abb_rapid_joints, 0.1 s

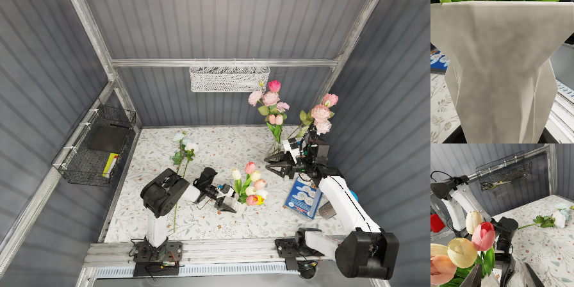R joints -5 66 51 -21 -84 -18, 248 -153 305, 14 99 -6, 94 -16 -31, 39. L joints -39 111 39 41 76 31, 166 -38 93, -45 -88 -12, -89 46 0, 61. Camera -122 65 891, 63 -2 -78, -3 -100 0
T_ROB_R: MoveAbsJ [-4.8,66.2,50.9,-20.9,-84.3,-17.9], vmax, fine, tool0;
T_ROB_R: g_MoveTo 39.3;
T_ROB_L: MoveAbsJ [-38.7,111.1,39.0,40.5,76.0,31.1], vmax, fine, tool0;
T_ROB_L: g_MoveTo 60.8;

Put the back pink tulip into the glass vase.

T_ROB_R: MoveAbsJ [-4.2,67.3,52.4,-27.0,-86.5,-22.1], vmax, fine, tool0;
T_ROB_R: g_MoveTo 39.7;
T_ROB_L: g_MoveTo 44.4;
